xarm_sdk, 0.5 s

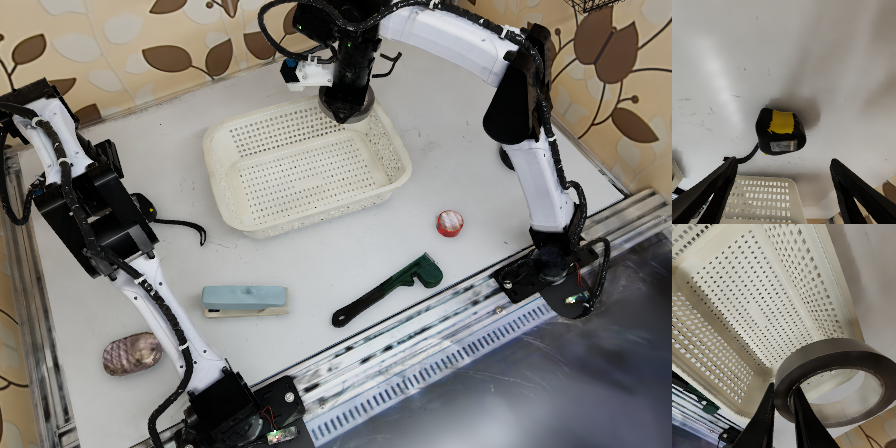R 377 -68 168, 13 8 -99, 77 -63 5, 17. L 465 353 72, -1 -18 -98, 100 -6 0, 92. Camera -167 217 811, 45 -23 -86, -45 -89 0
right.set_servo_cartesian([377.1, -67.6, 168.1, 177.2, -8.3, 51.1])
right.set_gripper_position(158)
left.set_servo_cartesian([464.5, 352.8, 72.2, -179.9, 10.3, 86.6])
left.set_gripper_position(850)

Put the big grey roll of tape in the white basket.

right.set_servo_cartesian([369.8, -63.7, 98.1, 180.2, 0.2, 51.3])
right.set_gripper_position(2)
left.set_servo_cartesian([464.6, 352.8, 72.2, -179.9, 10.3, 86.7])
